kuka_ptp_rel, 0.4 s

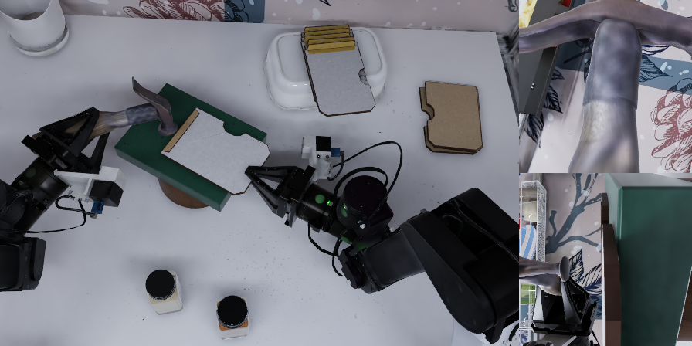R joints 28 115 34 79 -32 88, 347 -12 125, 47 88 -2, -1 -2 -100, 5. L joints 4 97 23 86 37 71, 385 220 202, 81 -57 14, 0 -24 -97, 31. Camera -12 4 833, 45 -3 -89, 1 -100 4

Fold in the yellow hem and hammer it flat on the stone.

R: GRIP(0.0)
L: PTP_REL {A1 -1.43, A2 6.38, A3 -0.99, A4 -1.13, A5 -0.57, A6 12.20}
L: GRIP(0.5)
